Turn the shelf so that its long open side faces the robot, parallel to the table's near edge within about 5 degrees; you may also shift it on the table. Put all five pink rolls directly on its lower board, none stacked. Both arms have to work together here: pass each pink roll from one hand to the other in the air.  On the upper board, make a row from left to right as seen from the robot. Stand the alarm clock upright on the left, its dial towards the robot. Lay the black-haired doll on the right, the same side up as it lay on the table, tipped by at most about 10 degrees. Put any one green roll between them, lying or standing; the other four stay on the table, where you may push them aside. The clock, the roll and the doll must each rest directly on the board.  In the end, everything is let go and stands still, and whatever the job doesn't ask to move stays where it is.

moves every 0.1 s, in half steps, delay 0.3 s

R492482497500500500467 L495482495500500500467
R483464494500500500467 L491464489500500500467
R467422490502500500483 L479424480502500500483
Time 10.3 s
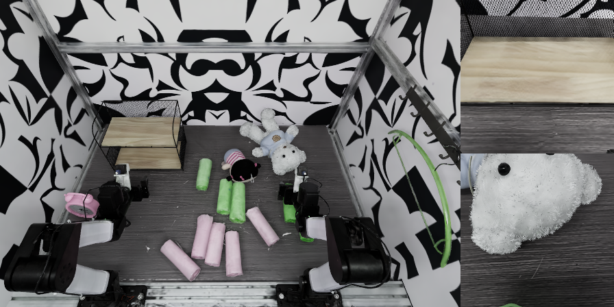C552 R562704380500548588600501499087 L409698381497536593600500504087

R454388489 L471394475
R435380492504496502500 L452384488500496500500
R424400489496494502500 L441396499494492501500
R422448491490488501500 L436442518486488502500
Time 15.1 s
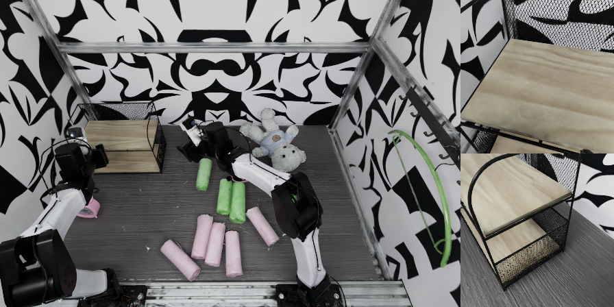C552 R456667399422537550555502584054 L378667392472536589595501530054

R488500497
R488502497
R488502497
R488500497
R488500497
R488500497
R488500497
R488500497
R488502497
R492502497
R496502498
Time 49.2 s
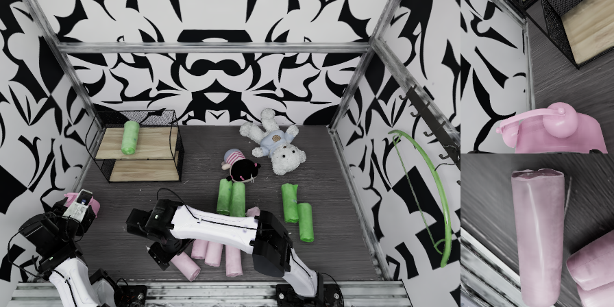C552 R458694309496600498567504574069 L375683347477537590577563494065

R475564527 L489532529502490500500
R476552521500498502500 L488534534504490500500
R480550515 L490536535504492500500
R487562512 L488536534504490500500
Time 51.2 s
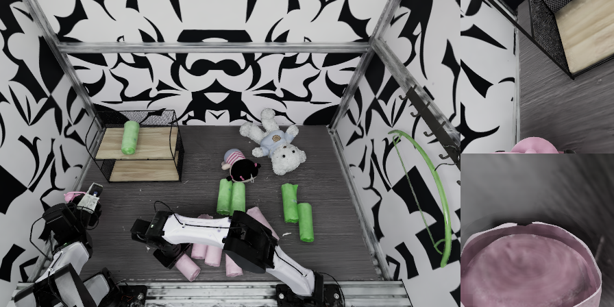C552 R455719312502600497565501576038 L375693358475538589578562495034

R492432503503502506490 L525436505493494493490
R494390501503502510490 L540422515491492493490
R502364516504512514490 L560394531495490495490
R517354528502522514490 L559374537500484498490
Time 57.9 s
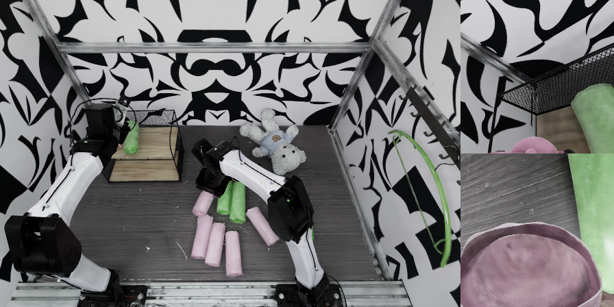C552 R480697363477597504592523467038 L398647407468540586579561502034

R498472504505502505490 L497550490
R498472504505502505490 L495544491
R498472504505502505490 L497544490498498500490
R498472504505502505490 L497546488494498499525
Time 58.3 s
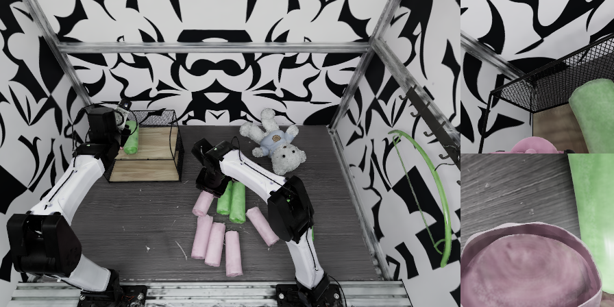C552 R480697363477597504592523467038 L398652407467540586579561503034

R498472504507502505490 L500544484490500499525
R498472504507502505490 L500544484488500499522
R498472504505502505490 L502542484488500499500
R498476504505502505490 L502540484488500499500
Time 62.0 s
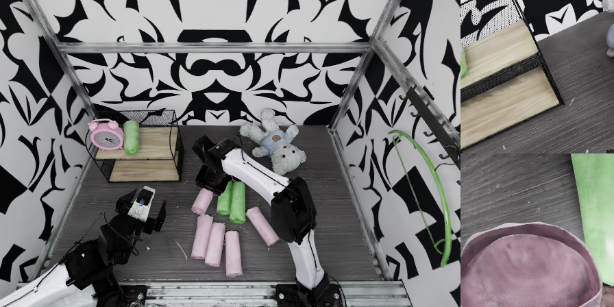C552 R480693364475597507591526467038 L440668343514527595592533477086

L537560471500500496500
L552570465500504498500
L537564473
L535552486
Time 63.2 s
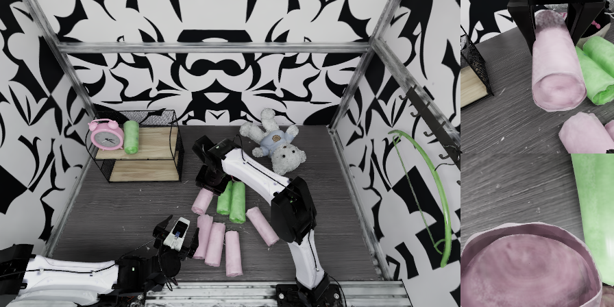C552 R480693364475597507591526466038 L464687332526525593591527467086

L509520493499500508500
L507520493499500508500
L507520493499500508500
L505522493501500508500
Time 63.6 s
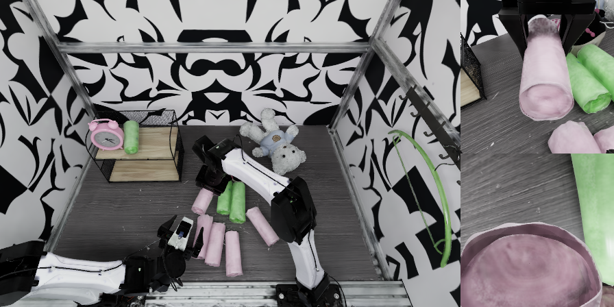C552 R480693364475597507591526466038 L468687332526523594592524468086

L499520494501500508500
L495518495499502508500
L491514495499502508500
L489516495499502510500
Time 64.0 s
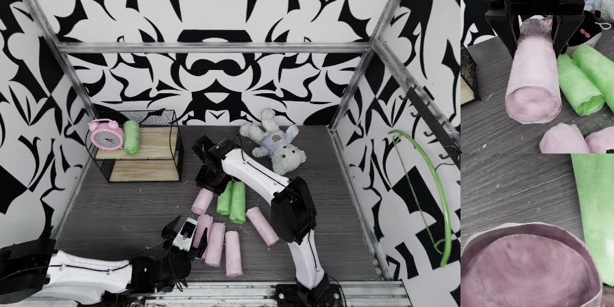C552 R480693364475597507591526466038 L470688332526523594592524469086

L489516493499502510500
L489516493499502510500
L487518493499502512500
L487518493499502512500
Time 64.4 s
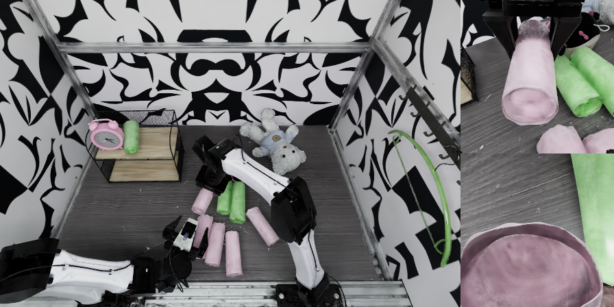C552 R480693364475597507591526466038 L471688332526522594592523469086

L487518493499502512500
L487518493499502512500
L487518493499502512500
L487520493499502512500
L487520493500502514500
L487520495497500512500
L485520496497500512500
L485520496499500512500
L487518495499500512500
L487516495499500512500
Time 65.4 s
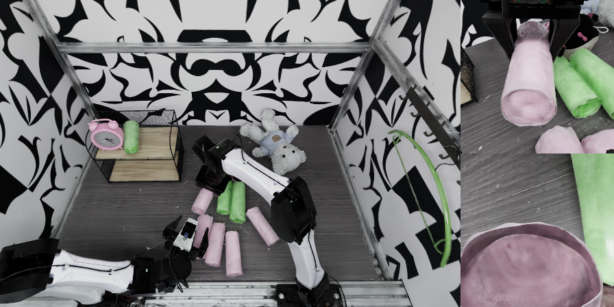C552 R480693364475597507591526466038 L471688332527522594592522469086

L487516495499502512500
L489516495499502512500
L487518495499502512500
L489516495499502510500
L489516495499502510500
L489516495499502510500
L489516495499502510500
L493520511499502510500
L497524525499502510500
L506528548499502510500
L516532565497504508500
L525530572497506506500
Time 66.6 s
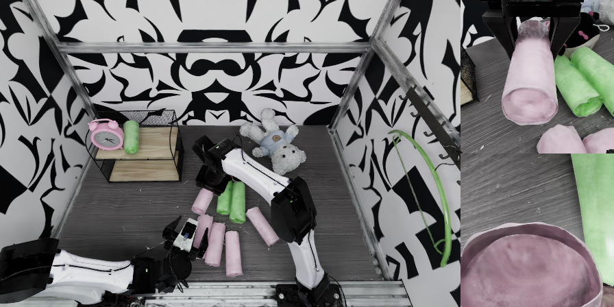C552 R480693364475597507591526466038 L471688332526522594592524469086

L535522572498510500500
L542508561500512496500
L542500551501514494500
L536494528501514494460
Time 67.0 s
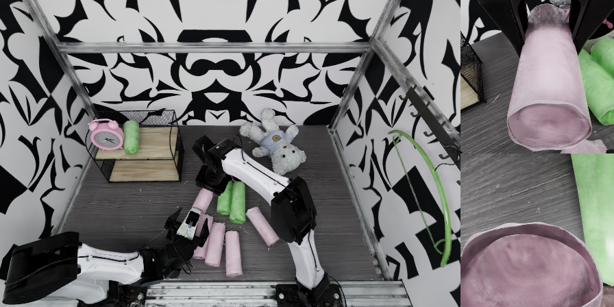C552 R480693364475597507591526466038 L470694343520525595592529473086

L526496513502512496460
L519498504502510498460
L512498503502506498460
L510498503500504498460
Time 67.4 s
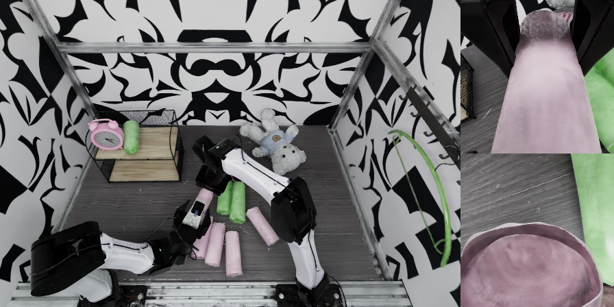C552 R480693364475597507591526466038 L473695351523525594591528470057

L508500503500504498464
L508500503500504498464
L508500503500504498464
L508500503
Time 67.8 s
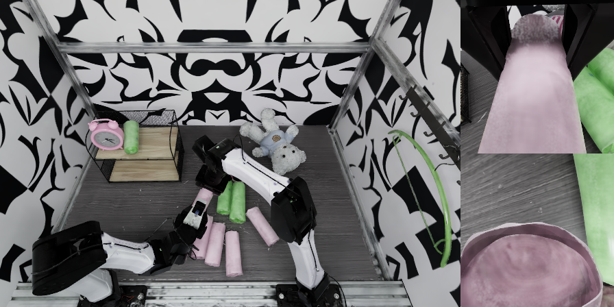C552 R480693364474596507590526466038 L474695351524524594591528469037

L508500503
L508500503
L506498501
R502500500500500500539 L506498501
R502500500500500500539 L506498501
R502500498500500500533 L506498501
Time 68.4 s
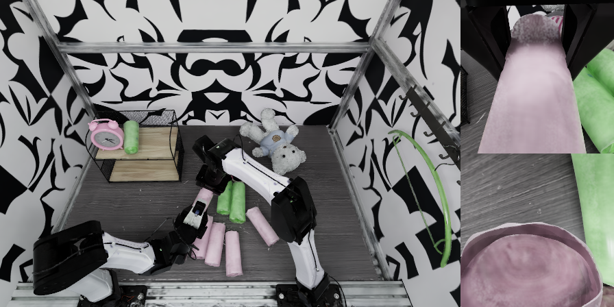C552 R480693364475597507590526466038 L474695351525524594591527469037

L504498502
L502498502
L502498502
L502498502
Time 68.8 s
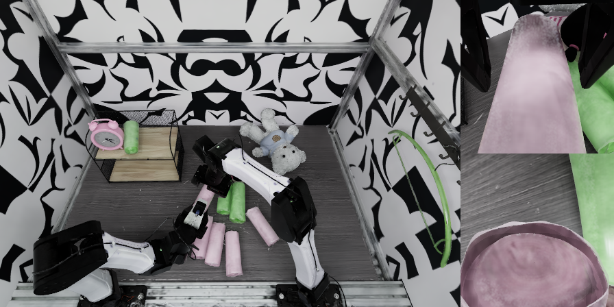C552 R480693364475597507590526466075 L475695351526525593591527467037

L502498502
L502498502
R504486500 L502496502
R506472499 L502496502
R516444496 L502496502
R521416493 L502496502
R518426496 L502496502
R545440493 L492498501502494496490
R571462489 L482498500501490494490
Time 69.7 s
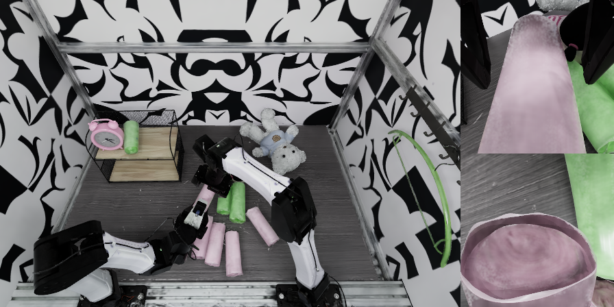C552 R481690363476597506591524466075 L475695351526525593590527467036

R569478490 L480500498501488494490
R575492487 L457502495501478490490
R572504481500494498500 L437506492500468486490
R560510481500492498500 L435508492498468486490
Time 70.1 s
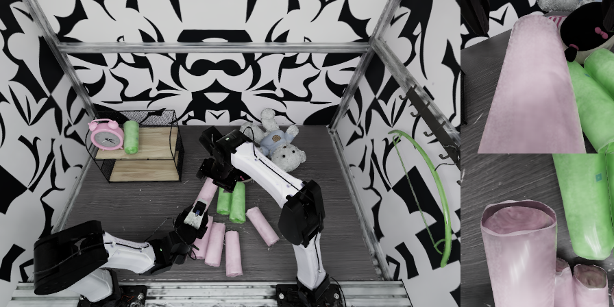C552 R488682363475596508590526465075 L475695351526525593591527468036

R526510469502488496494 L424506487500462484490
R490514453501484492494 L416504486500458482490
R480516454501484492500 L424508485500462486490
R463518446501484490500 L418512486498460486490
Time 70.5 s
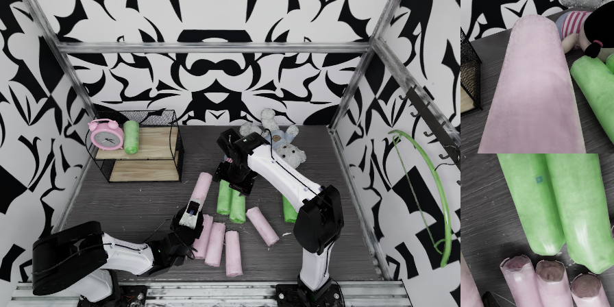C552 R500682359477597505591523464074 L469696351516524596595522478036

R457518447503488488500 L413514484498458486490
R460512456503492490500 L417514484499462490490
R458516451501492488500 L406516487499460490490
R458524451500494484500 L392520491499456490490
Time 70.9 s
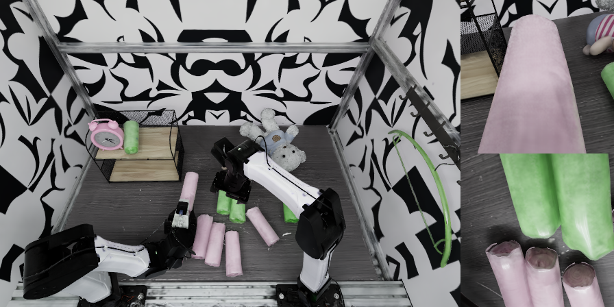C552 R496685351481598502594519472070 L461696350503523597599512494036

R465526458498496484500 L398520492499460494490
R462530456498496484500 L396518507500466496490
R463528462498496484500 L398520520500476500490
R461526460498496482500 L395520531500480500490
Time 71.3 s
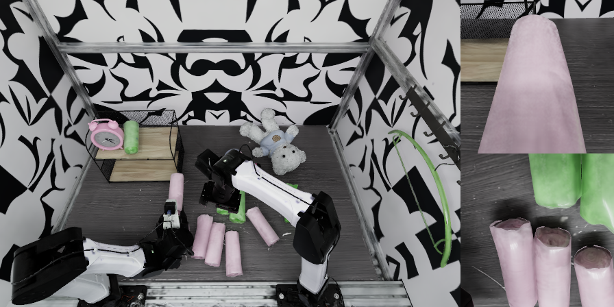C552 R489686342484599502597516480070 L451697349489525596599503510036

R468520472498498486500 L434510522502492500490
R475522473498498486500 L455502532
R481522474498500484500 L458502539502508500490
R472522467498498484500 L440508550500506502490
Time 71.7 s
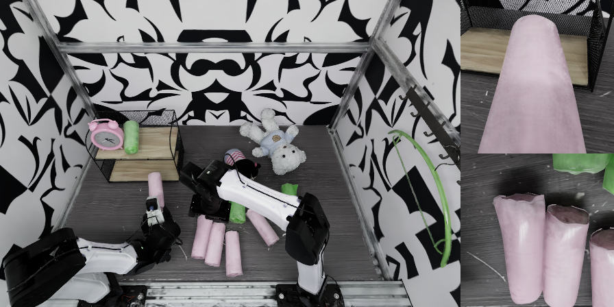C552 R482689334489599500598511485070 L434700353473526593596502527036

R477522473498498486500 L460508535500510504490
R485520480498498486500 L468502534502518502490
R494518487501500488500 L464498537502524500490
R490516487501500488500 L445498543502524500490
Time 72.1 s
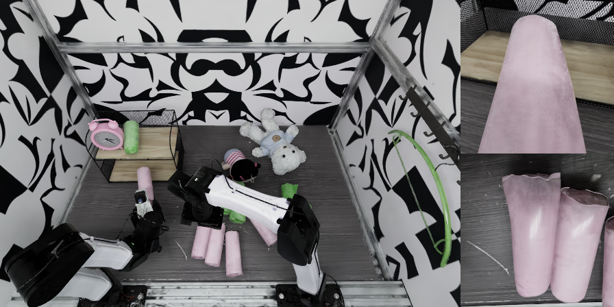C552 R477690329492600499599507488070 L424701360470526592595501531036

R493516489501500490500 L469500530502524502490
R495516493501500490500 L477502523500530502490
R500516498501502490500 L470500518502534502490
R502514502501502490500 L444498517502532500490
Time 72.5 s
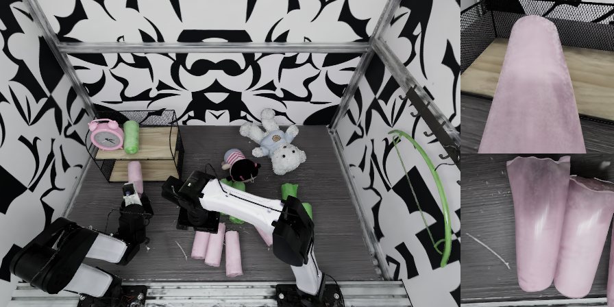C552 R475691327495600498599505489070 L412701367472526592596501529036

R502514500501502492500 L469500508502528500490
R502514500499502492500 L486500498502532500490
R502514500499502492500 L491498493504532500490
R502514500499502492500 L473498489502524502490
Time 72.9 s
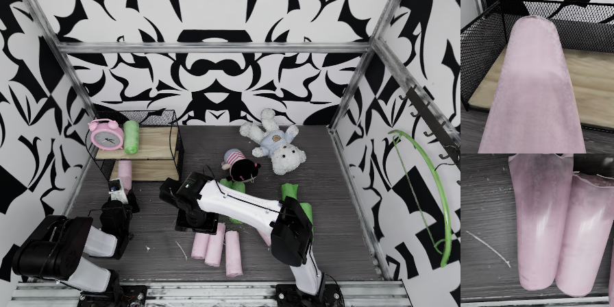C552 R475691326495600498599504489070 L400702371478527594597501523036

R500514500499502492500 L476500487502520502490
R502514500499502492500 L493500489502522502490
R502512500501500492500 L497500490502520500490
R502508500501500494500 L499498492502516500490
